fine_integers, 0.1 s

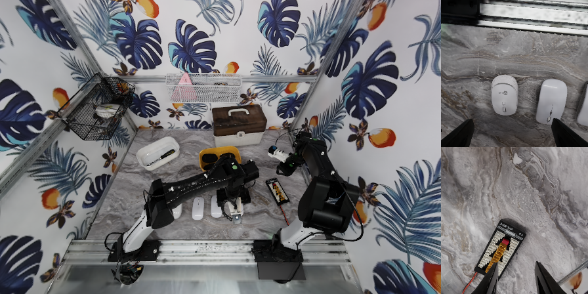R 330 -364 134, 17 18 -97, 71 -70 -1, 40. L 165 -118 128, -16 -9 -98, -9 99 -8, 87. Camera -56 -62 796, 63 0 -78, 0 -100 0
32952,-36418,13403,-27847,-11656,-3405,3963,16479,-11837,12838,1317,-29751,1237,8696

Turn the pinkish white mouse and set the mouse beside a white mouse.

32942,-36405,13401,-27841,-11654,-3405,4066,16567,-11758,11832,1418,-29665,934,8796
